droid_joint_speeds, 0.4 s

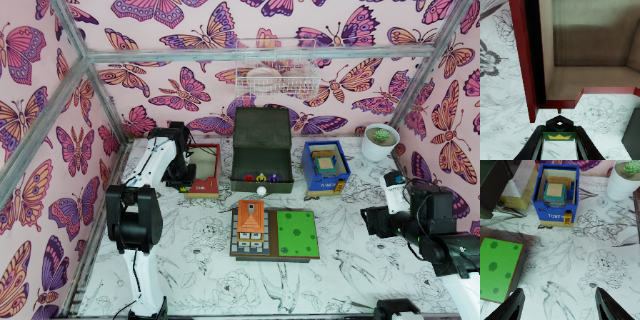R joints 3 44 56 -56 -3 -4, 233 -280 256, 71 10 -70, 14 -99 0, 71. L joints -6 117 105 -76 0 -3, 402 264 131, 4 0 -100, -4 -100 0, 29. Camera -123 71 906, 64 0 -77, -1 -100 -1

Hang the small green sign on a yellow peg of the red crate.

[0.00, 0.00, 0.00, 0.00, 0.00, 0.00, 0.24, -0.01, 0.06, -0.01, 0.01, -0.01, 0.01, 0.73]
